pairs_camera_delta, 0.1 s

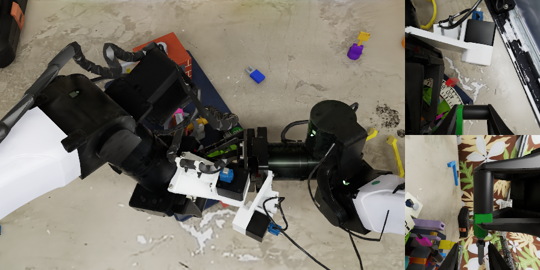R 5 39 598, -100 1 10, -9 -46 -88, 37. L -6 89 557, 51 51 69, -32 86 -40, 34. Camera 709, 2 -46 -89

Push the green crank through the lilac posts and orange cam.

R: position x=-2 y=-11 z=-5 rotation rx=+1.5 ry=-0.4 rz=+1.5 grip=+1 | L: position x=+0 y=+0 z=+0 grip=-34
